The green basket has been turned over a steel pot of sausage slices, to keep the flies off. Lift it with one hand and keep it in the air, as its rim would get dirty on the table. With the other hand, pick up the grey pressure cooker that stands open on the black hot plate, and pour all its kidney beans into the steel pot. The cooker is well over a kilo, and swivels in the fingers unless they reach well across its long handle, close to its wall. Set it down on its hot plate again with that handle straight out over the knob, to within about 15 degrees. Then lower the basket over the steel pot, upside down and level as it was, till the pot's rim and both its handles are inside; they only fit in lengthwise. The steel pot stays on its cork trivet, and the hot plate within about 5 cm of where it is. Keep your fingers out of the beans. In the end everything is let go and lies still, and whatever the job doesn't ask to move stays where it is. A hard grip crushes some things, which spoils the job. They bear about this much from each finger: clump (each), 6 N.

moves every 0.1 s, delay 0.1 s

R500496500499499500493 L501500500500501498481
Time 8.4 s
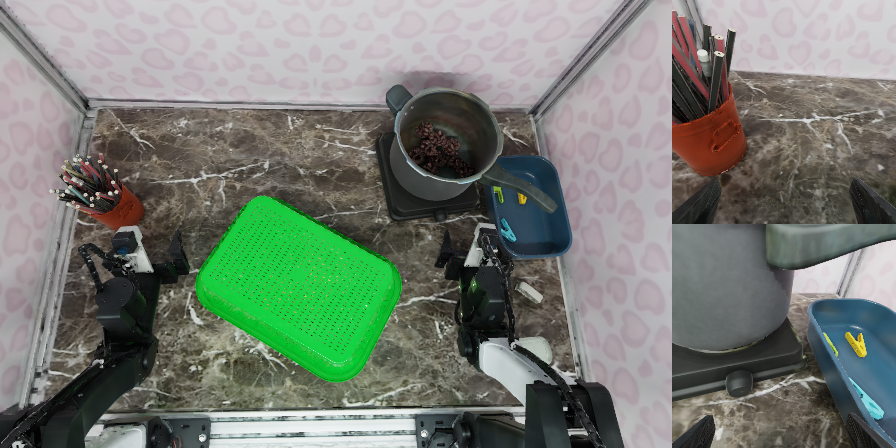C572 R584710311516540590599491487095 L420702308491530595599498510095

R500492501498498499493 L502501499500502496481
R499481502497495498490 L504502498499504490471
R500468505496493498493 L506503496498506485481
R500458507494491497490 L510504493497508480472
R498458505490488496493 L514504492497510476481
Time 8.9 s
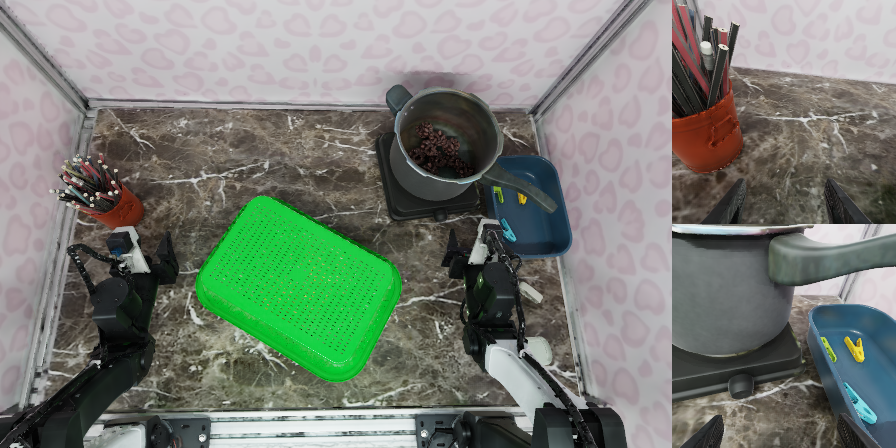C572 R584703312513542590599490490080 L419703308495531595599490509054

R497464502486486495500 L517506489496512473490
R496471499483485495500 L517508487494512471500
R496475497482485495500 L518507485494513471500
R496475497482484496500 L519504484494513471500
R497475497482484496500 L519504482493513470500
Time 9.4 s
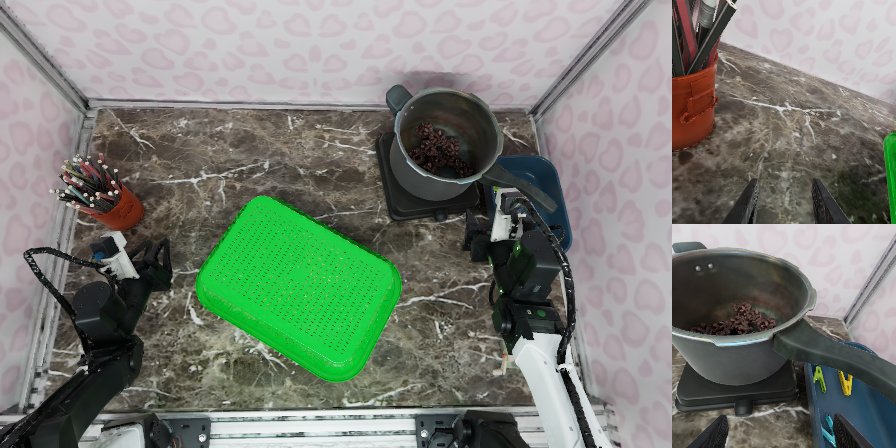C572 R585684317504550587599485505076 L421704304514534593592461501040

R497477499483484496500 L519503481493512470500
R498486501482484497500 L518503480493512470500
R499492501481484497500 L518503478493512470500
R502495503481484497500 L518502477492513470500
R503495505482483498500 L518502477492513471500
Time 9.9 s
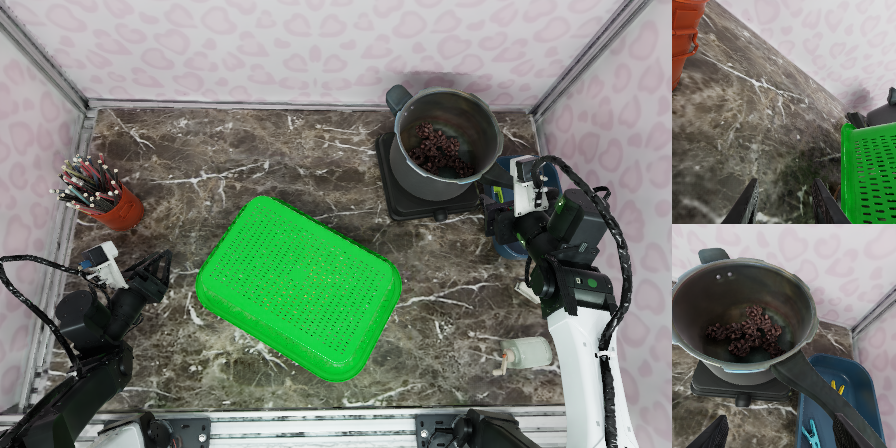C572 R587670321493563578596482523076 L424705298534533588573431497040

R504499506483483498500 L519500476492514471500
R504503506483483499500 L520500475492514471500
R504508505484483499500 L521499474493515472500
R504509505484483500500 L522498473493516472500
R504513504484483500500 L522496473493516474500
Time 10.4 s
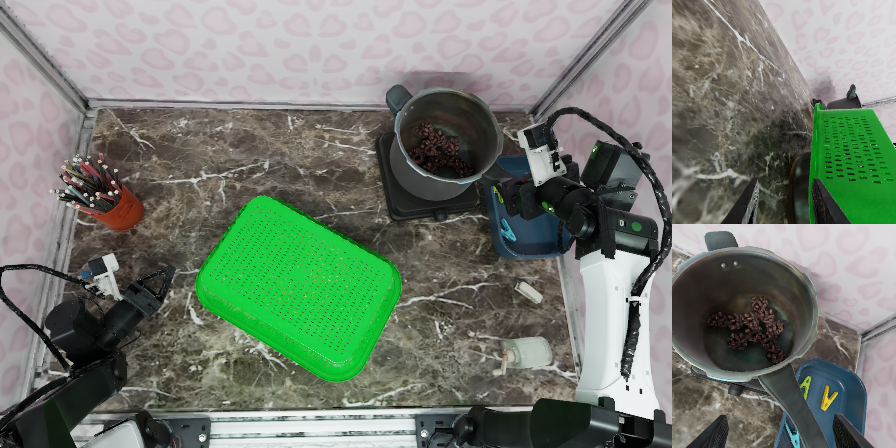C572 R592667329484575565590483541076 L428707290554527580545411500040

R503514503485484501500 L521494474494516477500
R500514498487487502500 L518493478496514481500
R498514494488489502500 L516495480497513484500
R497512494490491502500 L514496482497511486500
R497510496491492502500 L512496484498510489500
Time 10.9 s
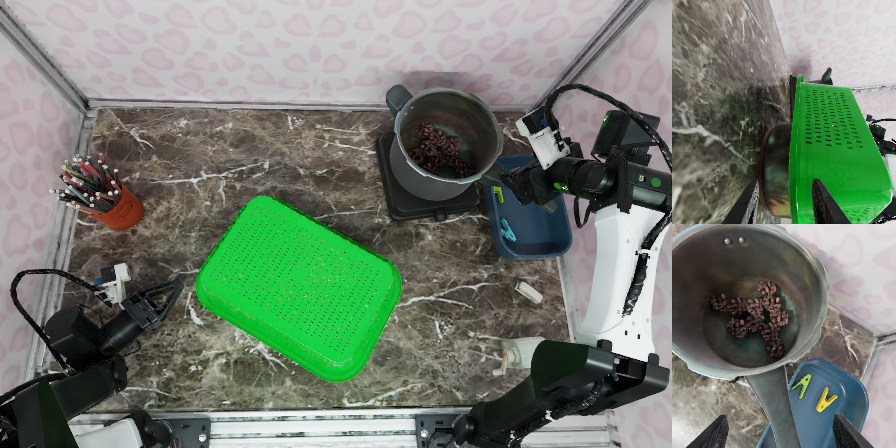C572 R595670334478583552583488555076 L433707284569518570522402503040

R498510497492493503500 L511496486498509490500
R498510496493494503500 L509497488498508492500
R499510495493494503500 L509498488498507492500
R499509496493494503500 L509499487497507491500
R498507497494495503500 L508500488497507492500
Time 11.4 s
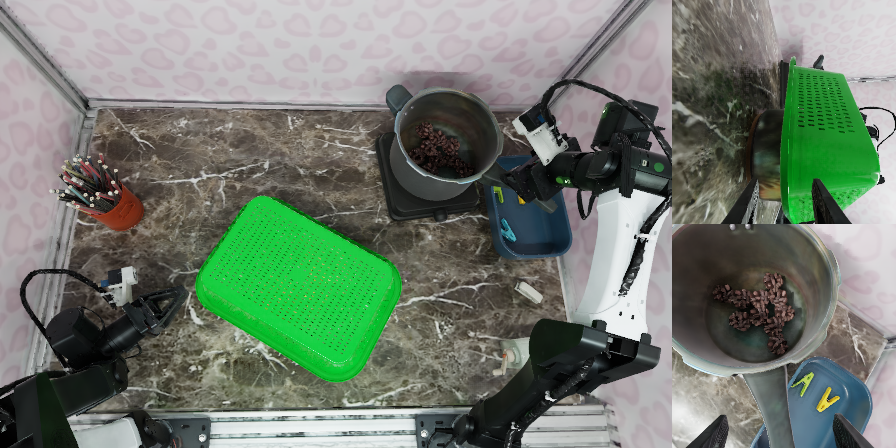C572 R596672335475585546579490561076 L436707281576513564513401504040

R497508495494496503500 L506498491499505494500
R496508493495497503500 L504497493500504496500
R496505494496498503500 L503498494500503496500
R496504495497498503500 L503498495500503497500
R497504496497498503500 L503499495500503497500
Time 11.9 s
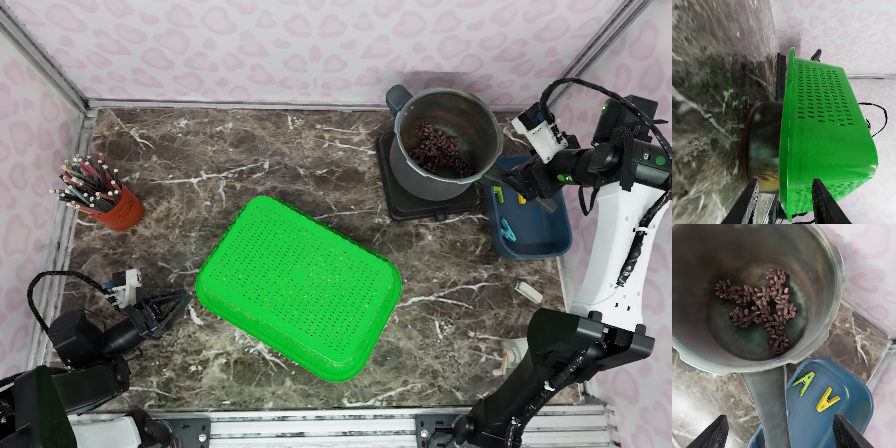C572 R596673335474587543577492563076 L437707279578510562509401505040

R497504496497498503500 L502498496500502498500
R497504497498499503500 L501499497
R498504497498499502500
R499502498
R499503498
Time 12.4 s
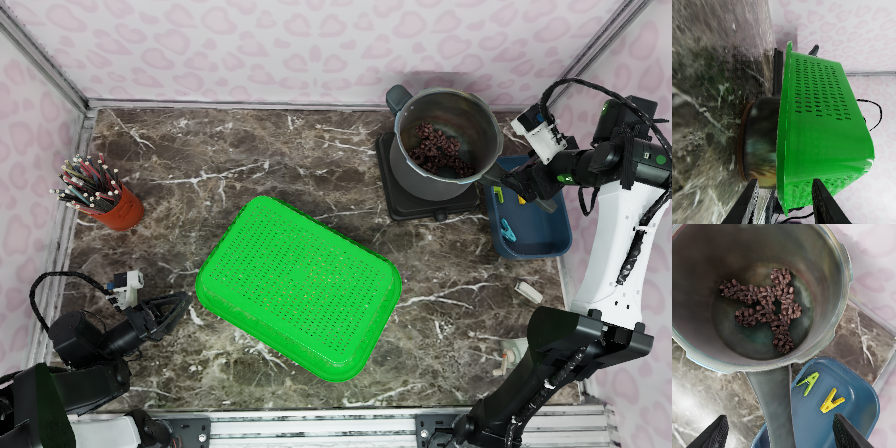C572 R596673335472587541577495564076 L437706278579509560507400505040

R500502500
hold
hold
hold
hold
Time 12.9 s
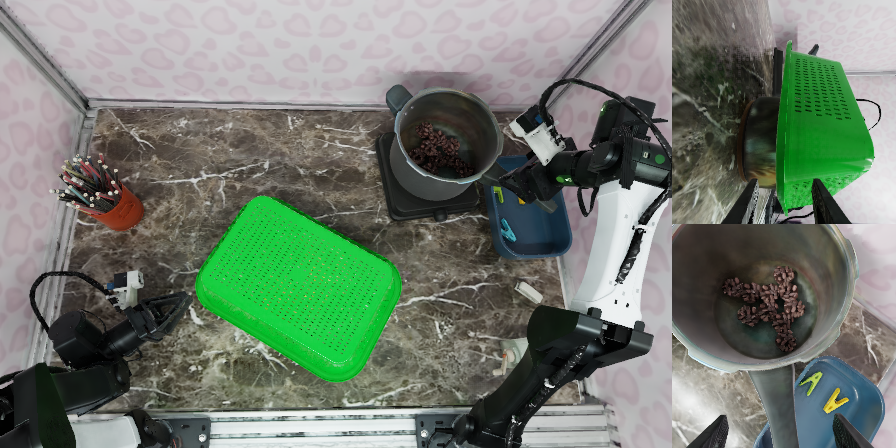C572 R595674334471587540576496564076 L437706278580509560507400505040

hold
hold
hold
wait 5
R499503501 L503501499500502500500
R499507501499499499500 L506501498500503500500
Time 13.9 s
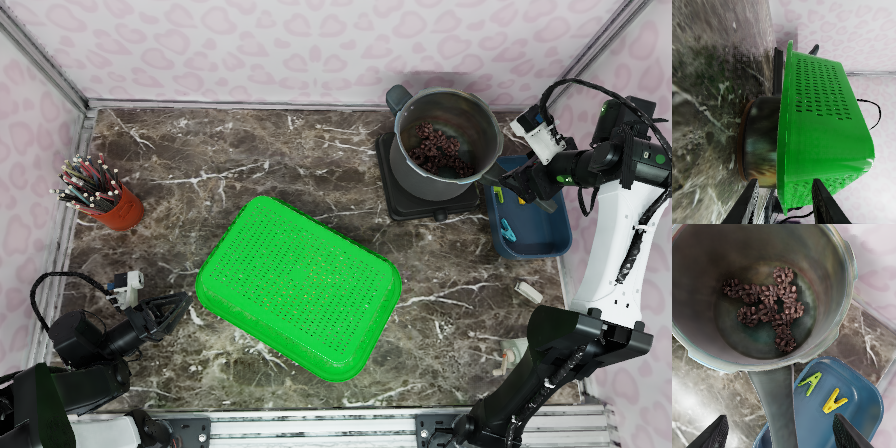C572 R595674334471587540576496564076 L437707278580509560506400506040

R497515503498497498500 L514502495501507500500
R495523505496495496500 L519502493502510500500
R494533508495494495500 L526502491502513500500
R493540509494493494500 L527503489502514499500
R492538509495494494500 L526502490501514498500
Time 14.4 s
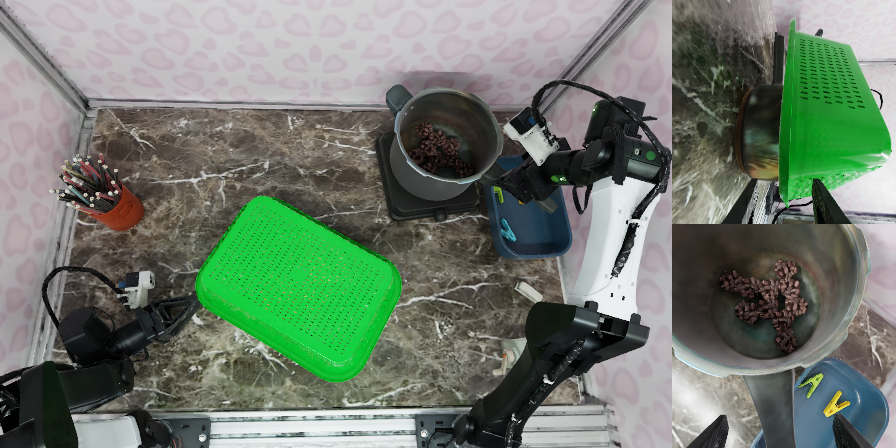C572 R595679336471588537574496567076 L443707276584509553507400506040

R493534509497495494500 L523501492502513498500
R494527509498496495500 L520498494503512499500
R494523509499497496500 L518497495504511499500
R494518508500498497500 L515496497503509499500
R494515506500499497500 L512497498503508499500
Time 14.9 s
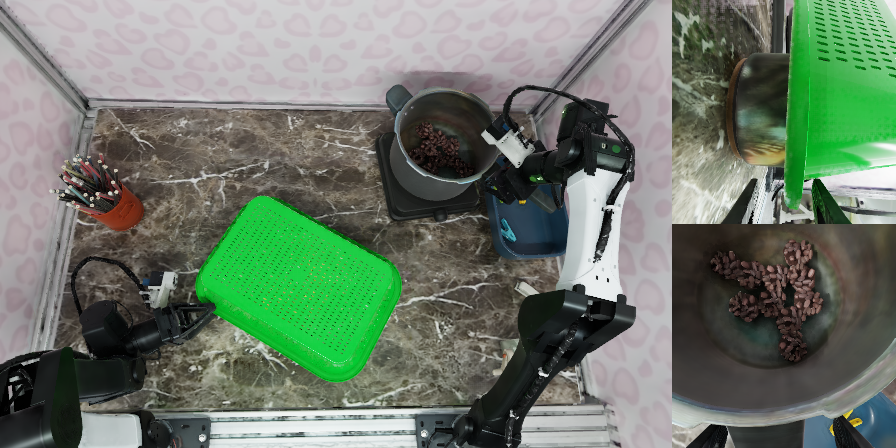C572 R592689339472591531570497571076 L451709272591508540506400505040

R496510504 L508497500503505499500
R497506503 L505497502503503500500
R499505502499500498490 L503497503502502500491
R499505501499500498490 L503497502502502500491
R499505500499500498495 L502499502501501500494
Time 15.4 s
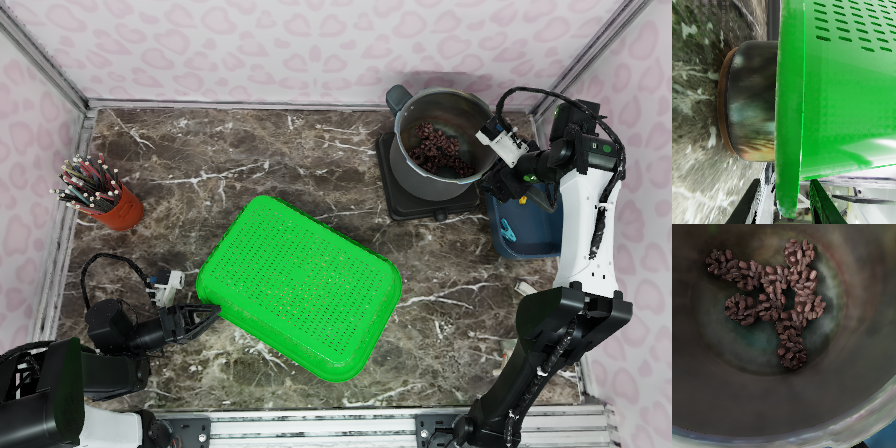C572 R591692340473591532569495572069 L453708272593506536505400504034

R499504500 L502500502
R498503500 L501500502
R499503499
R500502499499500500490 L500500502501500501491
R500501499499501500490 L500500502501500501491
